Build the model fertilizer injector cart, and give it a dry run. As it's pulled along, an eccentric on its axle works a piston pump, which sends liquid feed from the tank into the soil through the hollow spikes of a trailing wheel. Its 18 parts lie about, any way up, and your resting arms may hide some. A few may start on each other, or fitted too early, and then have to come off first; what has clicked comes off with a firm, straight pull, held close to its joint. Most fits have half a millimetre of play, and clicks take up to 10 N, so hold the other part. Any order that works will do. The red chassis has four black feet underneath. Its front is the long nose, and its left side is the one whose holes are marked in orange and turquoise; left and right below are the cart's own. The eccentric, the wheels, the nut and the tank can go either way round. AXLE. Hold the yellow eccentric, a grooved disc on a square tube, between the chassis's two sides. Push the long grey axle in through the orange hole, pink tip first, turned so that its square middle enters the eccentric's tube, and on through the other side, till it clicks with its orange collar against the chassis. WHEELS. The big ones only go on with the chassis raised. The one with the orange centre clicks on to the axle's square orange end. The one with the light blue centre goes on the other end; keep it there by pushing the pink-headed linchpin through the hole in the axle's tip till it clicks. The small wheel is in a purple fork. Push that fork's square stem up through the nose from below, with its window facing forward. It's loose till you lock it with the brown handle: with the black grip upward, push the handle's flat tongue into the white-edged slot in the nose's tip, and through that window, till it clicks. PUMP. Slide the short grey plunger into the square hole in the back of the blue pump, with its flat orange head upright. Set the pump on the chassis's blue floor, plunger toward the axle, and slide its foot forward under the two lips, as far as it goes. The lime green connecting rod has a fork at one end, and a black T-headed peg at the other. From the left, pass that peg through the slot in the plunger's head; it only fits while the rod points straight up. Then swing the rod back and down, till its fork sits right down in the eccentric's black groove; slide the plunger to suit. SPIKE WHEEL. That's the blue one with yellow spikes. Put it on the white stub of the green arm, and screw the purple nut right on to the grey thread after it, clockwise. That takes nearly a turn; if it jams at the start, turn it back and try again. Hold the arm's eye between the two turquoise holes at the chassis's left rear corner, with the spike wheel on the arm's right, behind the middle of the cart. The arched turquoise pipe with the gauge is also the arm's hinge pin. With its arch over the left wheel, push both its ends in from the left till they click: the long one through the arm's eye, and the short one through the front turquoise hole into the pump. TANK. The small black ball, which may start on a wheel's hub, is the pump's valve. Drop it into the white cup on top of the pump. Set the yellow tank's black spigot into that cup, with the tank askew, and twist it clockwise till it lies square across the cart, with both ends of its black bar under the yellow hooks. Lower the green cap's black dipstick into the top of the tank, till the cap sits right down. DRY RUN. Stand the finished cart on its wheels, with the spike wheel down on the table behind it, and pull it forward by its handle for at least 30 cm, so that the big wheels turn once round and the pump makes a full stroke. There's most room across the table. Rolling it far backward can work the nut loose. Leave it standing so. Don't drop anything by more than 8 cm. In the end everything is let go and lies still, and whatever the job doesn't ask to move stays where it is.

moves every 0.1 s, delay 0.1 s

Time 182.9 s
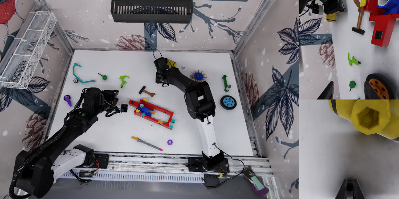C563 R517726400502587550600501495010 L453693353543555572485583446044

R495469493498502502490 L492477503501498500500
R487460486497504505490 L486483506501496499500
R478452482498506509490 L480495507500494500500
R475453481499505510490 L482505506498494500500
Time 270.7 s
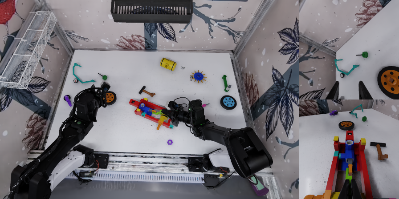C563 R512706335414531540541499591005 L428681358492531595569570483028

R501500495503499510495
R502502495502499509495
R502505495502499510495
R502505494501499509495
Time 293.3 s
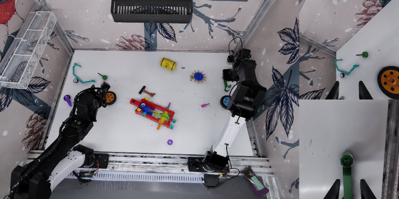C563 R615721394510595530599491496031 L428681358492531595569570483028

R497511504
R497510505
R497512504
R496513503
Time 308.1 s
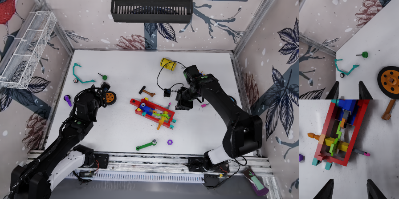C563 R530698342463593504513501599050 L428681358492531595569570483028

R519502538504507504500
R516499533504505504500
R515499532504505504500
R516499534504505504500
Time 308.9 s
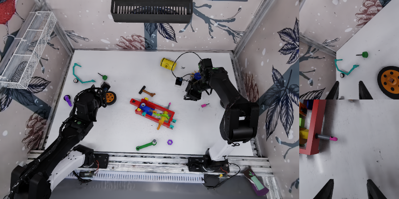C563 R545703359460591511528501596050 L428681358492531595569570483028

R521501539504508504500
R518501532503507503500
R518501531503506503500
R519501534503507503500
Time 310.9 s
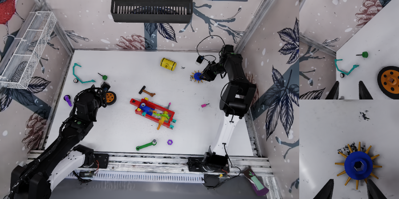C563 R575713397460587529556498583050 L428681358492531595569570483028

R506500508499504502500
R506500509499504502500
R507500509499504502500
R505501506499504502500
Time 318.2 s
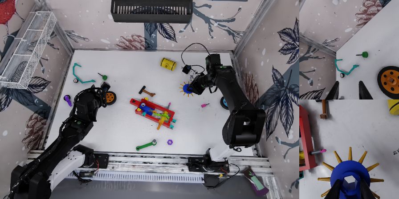C563 R545693360459588525561506579030 L428681358492531595569570483028

R482490476505503501490
R477494465504502501490
R482492474505502501490
R483491477505503502490
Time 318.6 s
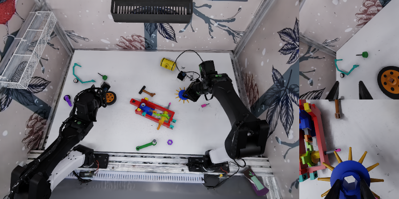C563 R539693351459588525560505579030 L428681358492531595569570483028

R483492476505504502490
R478495468504503502490
R483493476504503502490
R484492478505504502490
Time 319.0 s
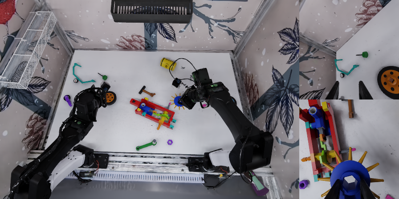C563 R532692341459587526560505580030 L428681358492531595569570483028

R483494476504504502490
R479496467504503502490
R484494477504503502490
R486495479504505502490
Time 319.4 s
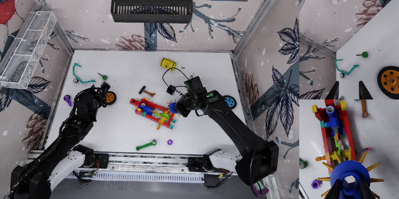C563 R525692332459587526560505580030 L428681358492531595569570483028

R484496477504506502490
R479498468504505503490
R485496478504505503490
R486497481504506504490
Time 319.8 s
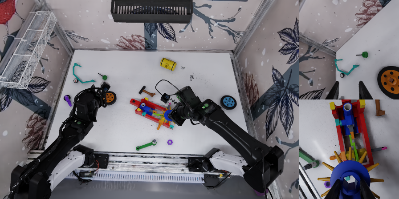C563 R519692321459588525559504581030 L428681358492531595569570483028

R484500480504507504490
R479502471504505503490
R484498480504505504490
R485498484505507505490
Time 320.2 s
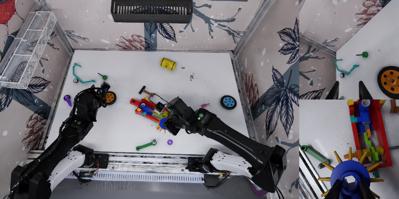C563 R512694311460588524558504581030 L428681358492531595569570483028

R483501482505508505490
R480503475504506505490
R480504476504506506490
R483504484504508506490
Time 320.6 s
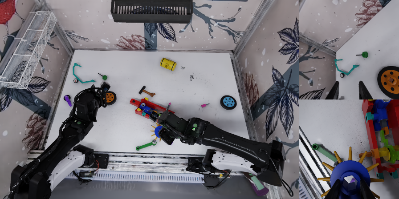C563 R507696303460588526559503581030 L428681358492531595569570483028

R487503492504508506490
R489505497503507505490
R490505499503506506490
R491506498503505505490
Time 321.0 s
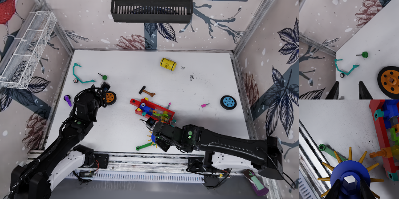C563 R504699299461588527562503578030 L428681358492531595569570483028

R492503499503504505490
R493502502504503505490
R494503503504503505490
R495506503503502505490
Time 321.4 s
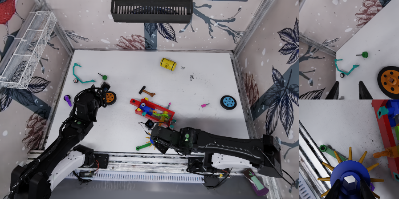C563 R503701297461588528563503577030 L428681358492531595569570483028

R495506503503502505490
R495506503503502505490
R494503503503502505490
R495500503503502505490
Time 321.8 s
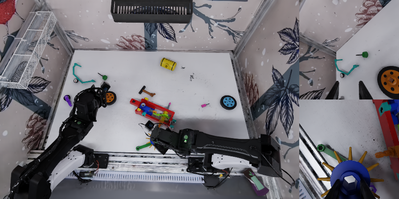C563 R503704297461588528564503577030 L428681358492531595569570483028

R495498503503501505490
R496497503503501505490
R496497503503501504490
R497497503503501504490
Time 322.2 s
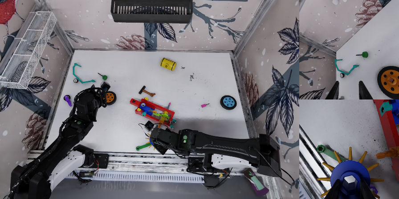C563 R502705297461587529564503577030 L428681358492531595569570483028

R497496502503501504490
R498496502502501503490
R498495502502501503490
R499497501
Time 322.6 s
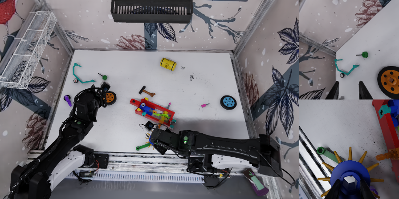C563 R502704298459585531564503576030 L428681358492531595569570483028

hold
hold
hold
hold
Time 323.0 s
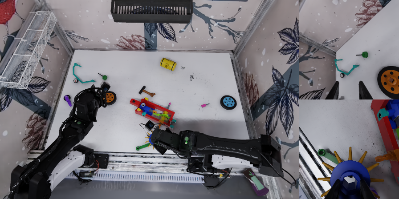C563 R502704298458585532565503576030 L428681358492531595569570483028

R501503499
R501506499
R500507499
R499507500
R498507500
R498508501
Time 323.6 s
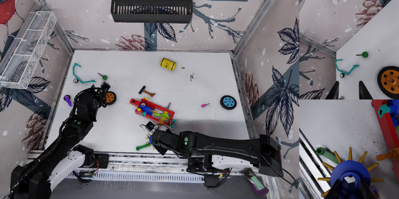C563 R502706298458585532565503576030 L428681358492531595569570483028

R498509500
R498510501
R498508501
R498506501
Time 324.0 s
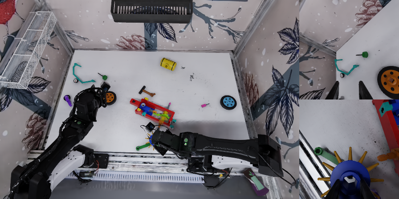C563 R502708298458585532565503576030 L428681358492531595569570483028

R498503501
R498503500
R499503500
R500503500
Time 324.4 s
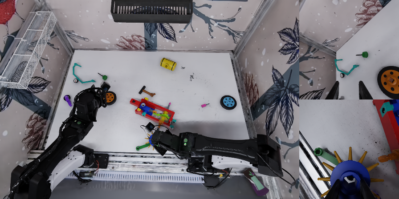C563 R502708298457584532565504576030 L428681358492531595569570483028

R500502500
hold
hold
hold
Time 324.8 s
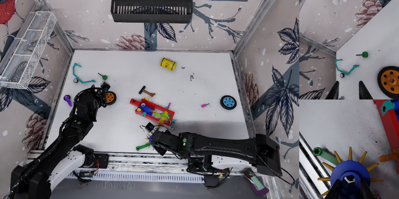C563 R502709298458585532565503576030 L428681358492531595569570483028

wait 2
R500502500501500500490
R500504499503500500490
R499508499
R500511500
R499512502
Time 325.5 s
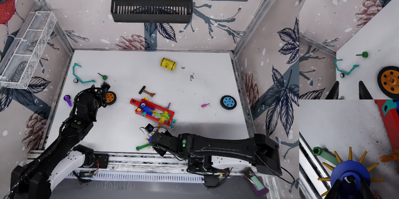C563 R502711297458585533564501577030 L428681358492531595569570483028

R499512502
R498508501
R499508501
R499507501
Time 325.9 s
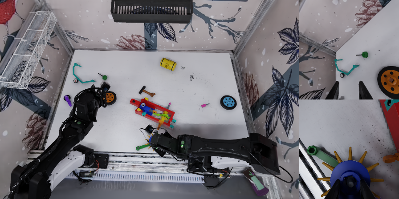C563 R501714297459584534564501577030 L428681358492531595569570483028

R499507501
R500508501
R499509501
R500509501
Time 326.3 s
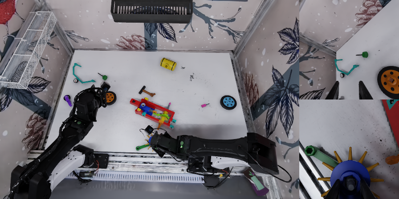C563 R501716298458584534564501577030 L428681358492531595569570483028

R501507501
R502506500
R503504500
R503504500
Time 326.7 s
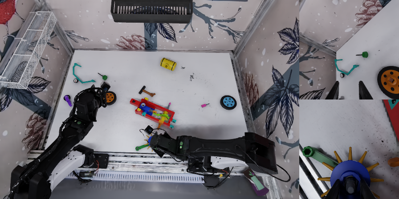C563 R500717298457584534564502576030 L428681358492531595569570483028

R503504500
R503504500
R503503500
R503503500
R503502500
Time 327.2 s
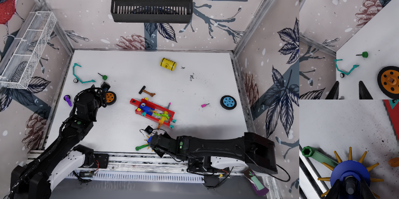C563 R501718298457584534564501576030 L428681358492531595569570483028

R503502500
R502502500
R502501500
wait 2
R501501500500500500521
R501501500500500500521
R501500500500500500519
R499498500
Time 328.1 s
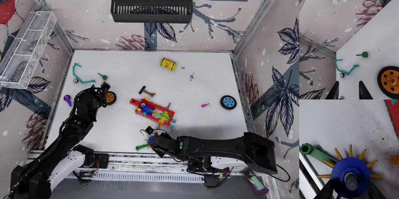C563 R502719297458584534564501576049 L428681358492531595569570483028

R498497500
R498497500
R500493499
R503488497
R508477493
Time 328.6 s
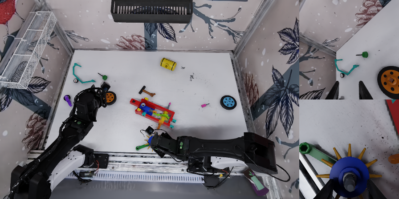C563 R502718297459585534565501576050 L428681358492531595569570483028

R512468490
R512467490500496499500
R513472493501492497500
R513484497501485492500
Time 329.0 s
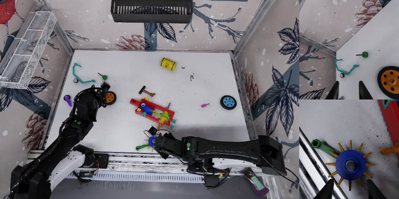C563 R505709295456583534563502578050 L428681358492531595569570483028

R512492497501479490500
R509494499501475489500
R506492497501472490500
R504491496502470491496
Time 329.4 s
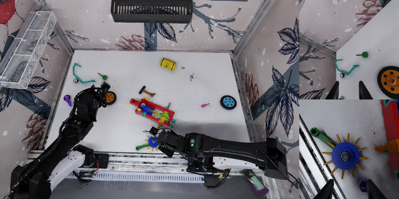C563 R510708296461588527549495587050 L428681358492531595569570483028

R503491495502469491500
R504494495501468491500
R504495496501468490500
R505497496500468490500
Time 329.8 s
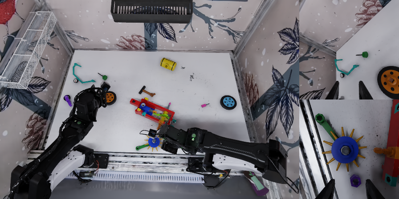C563 R512707297464591520525489596046 L428681358492531595569570483028

R505497495500468491500
R505499495500469491500
R505499495500469491500
R505501496500469491500
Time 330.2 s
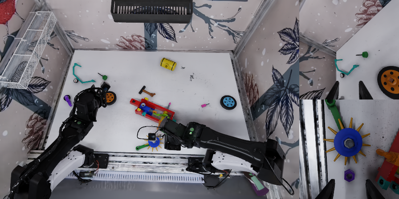C563 R515707297471595512497487599046 L428681358492531595569570483028

R505501497500469491500
R506503496500469491500
R506504496499470491500
R506505497499470492500
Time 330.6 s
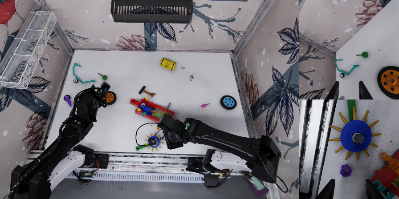C563 R517709298479598506470487595046 L428681358492531595569570483028

R507506497499470492500
R507506497499470491500
R506507497499470491500
R504503498499478494500
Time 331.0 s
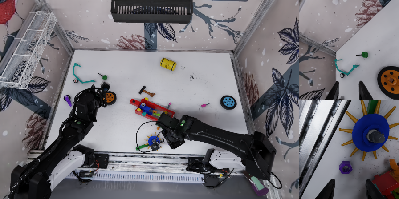C563 R519713298487599502446491583046 L428681358492531595569570483028

R505503499499480494500
R506503499500482494500
R506504499499482493500
R507505499499482493500
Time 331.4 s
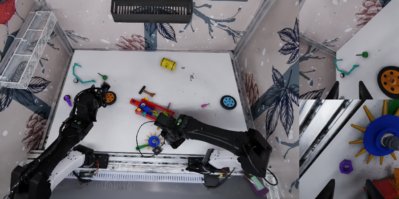C563 R520715299492600501432494573046 L428681358492531595569570483028

R507505499499481493500
R507505500499481492500
R506502499499486494500
R505500498498490496500
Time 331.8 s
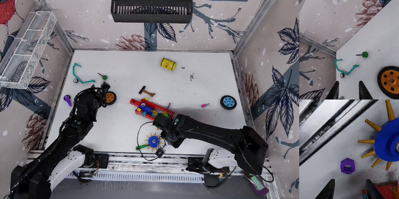C563 R521717300498600501421498562046 L428681358492531595569570483028

R503497497498494498500
R503497496498496498500
R503497496498497498500
R503497496498498498500
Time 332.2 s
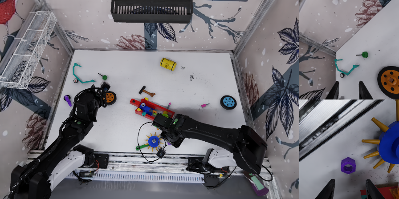C563 R522717300499600502419498559046 L428681358492531595569570483028

R502498497498498498500
R501498497
R501500498
R501501498
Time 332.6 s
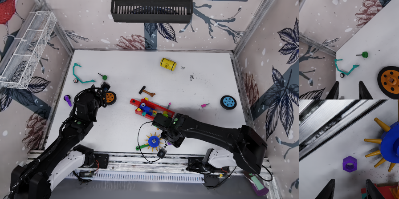C563 R522716299500600501418500558046 L428681358492531595569570483028

R500501498
hold
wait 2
R499505499
R498509500
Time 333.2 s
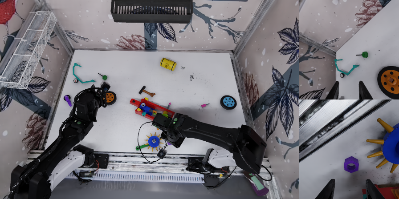C563 R522716299501600500418501557046 L428681358492531595569570483028

R498515500501501500500
R498519500
R499520499
R498515500
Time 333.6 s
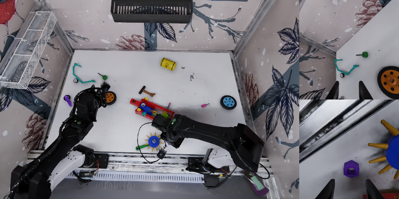C563 R522720299502600499418502557046 L428681358492531595569570483028

R497512501
R498511501
R500513501
R501513500
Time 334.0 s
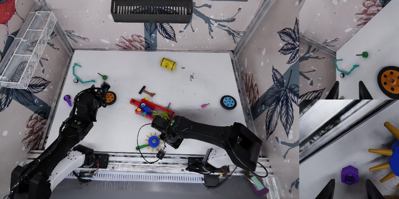C563 R522723299501600500418501557046 L428681358492531595569570483028

R500512500
R500511501
R500509501
R501507500
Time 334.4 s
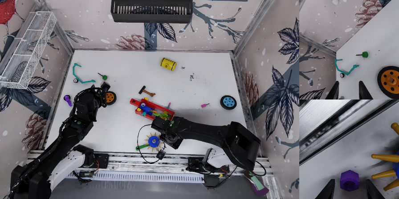C563 R521725299501600500418501557046 L428681358492531595569570483028

R501505500
R502505500
R502505500
R502505499
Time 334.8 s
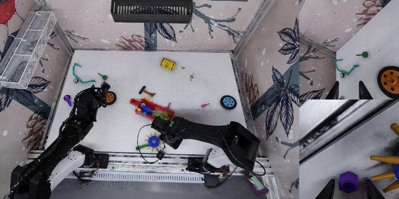C563 R521726299501600500418501557046 L428681358492531595569570483028

R502504500
hold
hold
hold
